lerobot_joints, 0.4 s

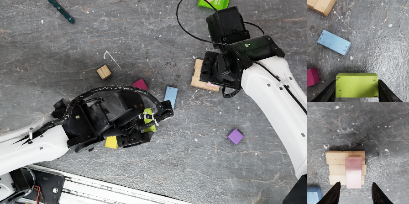R joints 30 116 88 -54 5 29, 370 -112 60, 16 0 -99, 0 -100 0, 49. L joints -47 86 40 -14 7 15, 216 40 44, 23 -46 -86, -90 -44 -1, 60. Camera 141 0 755, 17 4 -98, 23 -97 0
{"right_j1.pos": 29.9, "right_j2.pos": 115.5, "right_j3.pos": 87.8, "right_j4.pos": -54.0, "right_j5.pos": 4.7, "right_j6.pos": 28.8, "right_grip.pos": 53, "left_j1.pos": -47.4, "left_j2.pos": 85.7, "left_j3.pos": 40.3, "left_j4.pos": -14.4, "left_j5.pos": 7.4, "left_j6.pos": 15.4, "left_grip.pos": 64}

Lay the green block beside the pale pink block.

{"right_j1.pos": 27.2, "right_j2.pos": 88.3, "right_j3.pos": 62.2, "right_j4.pos": -55.2, "right_j5.pos": 4.1, "right_j6.pos": 25.1, "right_grip.pos": 54, "left_j1.pos": -44.6, "left_j2.pos": 89.9, "left_j3.pos": 49.9, "left_j4.pos": -22.3, "left_j5.pos": 10.8, "left_j6.pos": 21.5, "left_grip.pos": 21}
